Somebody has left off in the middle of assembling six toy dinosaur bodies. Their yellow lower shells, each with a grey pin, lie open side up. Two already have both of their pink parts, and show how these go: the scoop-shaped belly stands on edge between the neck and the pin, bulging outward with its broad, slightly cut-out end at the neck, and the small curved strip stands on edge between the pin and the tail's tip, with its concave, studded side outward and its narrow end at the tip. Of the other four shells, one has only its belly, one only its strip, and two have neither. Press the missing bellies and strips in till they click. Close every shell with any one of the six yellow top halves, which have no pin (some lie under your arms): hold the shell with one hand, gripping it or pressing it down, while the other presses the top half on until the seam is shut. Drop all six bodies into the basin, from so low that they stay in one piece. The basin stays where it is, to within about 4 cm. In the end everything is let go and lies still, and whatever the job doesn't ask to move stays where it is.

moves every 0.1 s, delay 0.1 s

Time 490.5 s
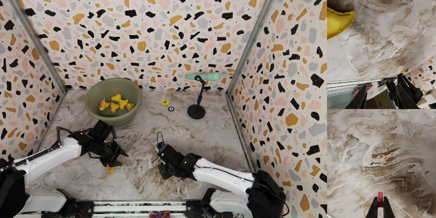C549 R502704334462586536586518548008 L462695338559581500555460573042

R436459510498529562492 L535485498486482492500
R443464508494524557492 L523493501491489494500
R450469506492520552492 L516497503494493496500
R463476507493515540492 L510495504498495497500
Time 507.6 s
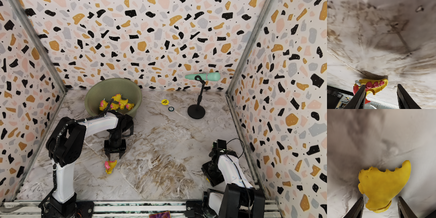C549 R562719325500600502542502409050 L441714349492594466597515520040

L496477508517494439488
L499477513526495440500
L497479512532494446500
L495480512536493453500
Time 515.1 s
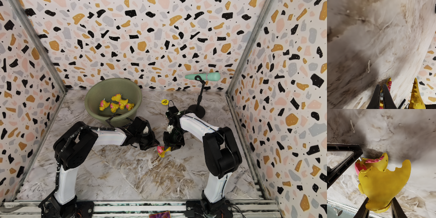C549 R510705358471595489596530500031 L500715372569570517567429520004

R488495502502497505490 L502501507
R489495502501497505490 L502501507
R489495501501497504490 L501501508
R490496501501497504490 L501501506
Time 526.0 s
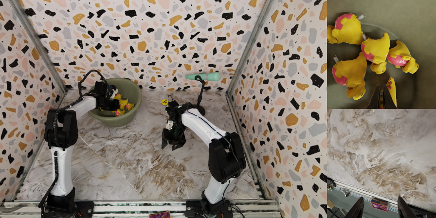C549 R508690352468593483594533503049 L436706430535579550593475474003

L502494502
L502494502
L501494502
L500495502
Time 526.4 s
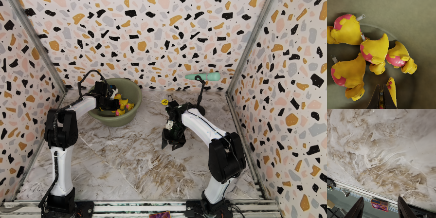C549 R508690352468593483594533503049 L437706430536579550593474474003

L500496502
L500497501
hold
hold
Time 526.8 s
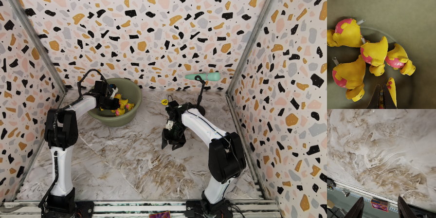C549 R508690352468593483594533503049 L437704431536578551593474474003

hold
hold
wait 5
L499501499500500500514
L500500499500500500512
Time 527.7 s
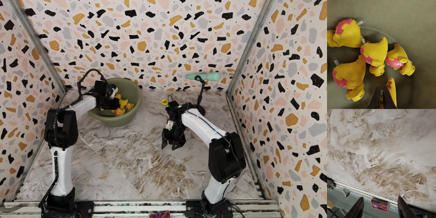C549 R508690352468593483594533503049 L437704431536578551593474474004

L500500499500500500509
hold
hold
hold
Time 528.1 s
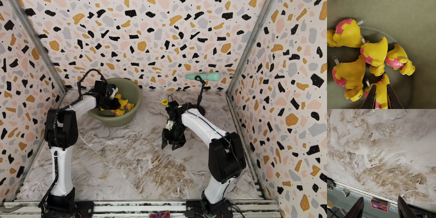C549 R508690352468593483594533503049 L437704431536578551593474474015

L499498495498500500500
L498496491496500500500
L498485488495500501500
L498472486495500501500
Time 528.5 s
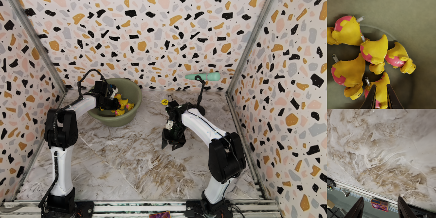C549 R508690352468593483594533503049 L437705430536580548593473475015

L497447489
L495426491
L491407496506499501500
L487399498511499502500
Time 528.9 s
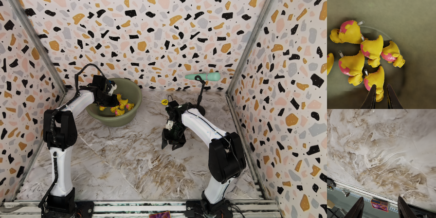C549 R508690352468593483594533503049 L436692428536581547593473475015

L471421478510496504535
L456446459507494507535
L442477436503491510519
L437493430503490512500
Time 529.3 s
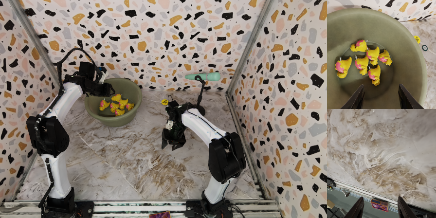C549 R508690352468593483594533503049 L430668421533576556594476476049

L440505427504490513500
L444506431506490513500
L448510433507491513500
L450513433507491513500
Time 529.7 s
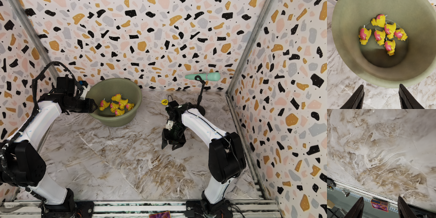C549 R508690352468593483594533503049 L412670394520579558598485486050

L455520434506491513500
L459524436504491512500
L468522451503493510500
L474518466502494508500
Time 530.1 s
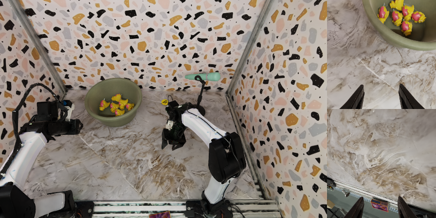C549 R508690352468593483594533503049 L399676370507578563600494496050

L484511485501497506500
L489507496501498505500
L493504501501499504500
L493504501500499504500
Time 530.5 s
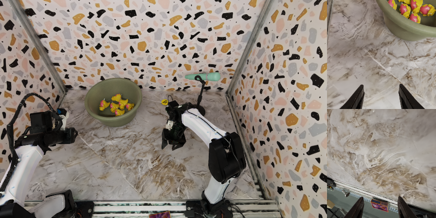C549 R508690352468593483594533503049 L395679364503577564600497499050

L493504501500499503500
L493504501500499503500
L494504501
L496503500
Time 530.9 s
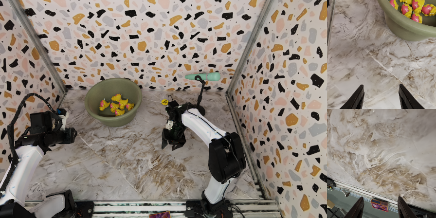C549 R508690352468593483594533503049 L394679364501577564600499499050

L498502500
hold
hold
hold
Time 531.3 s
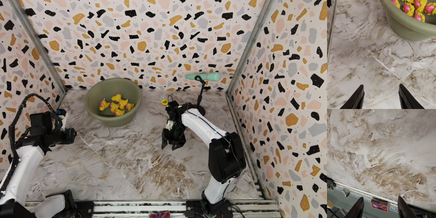C549 R508690352468593483594533503049 L394680364500577564600500500050

hold
hold
hold
hold
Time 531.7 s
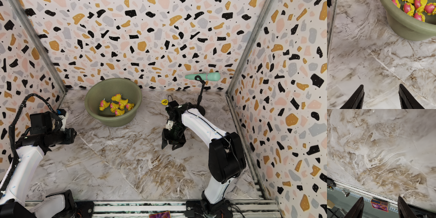C549 R508690352468593483594533503049 L394680364500577564600500500050

hold
hold
hold
hold
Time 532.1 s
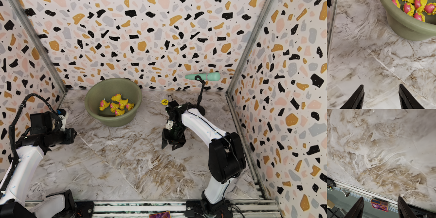C549 R508690352468593483594533503049 L394680364500577564600500500050

hold
hold
hold
hold
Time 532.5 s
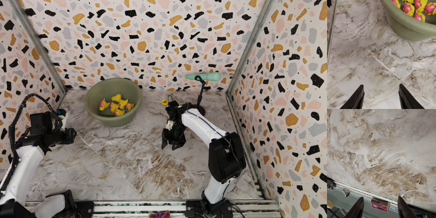C549 R508690352468593483594533503049 L394680364500577564600500500050

done
